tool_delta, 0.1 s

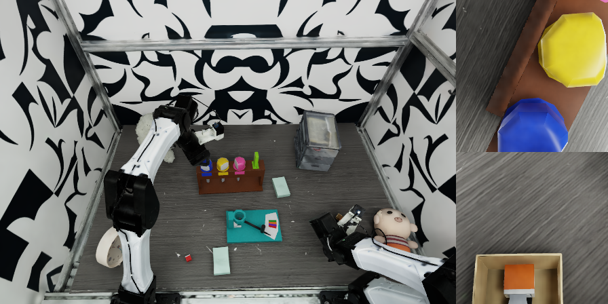R 385 844 353, 49 63 60, 75 5 -66, 68. L -89 703 545, 31 94 16, 48 0 -88, 59. Camera 889, 0 78 63, 100 0 0

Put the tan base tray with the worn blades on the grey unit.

R500492503503498501501 L500500500500500500501
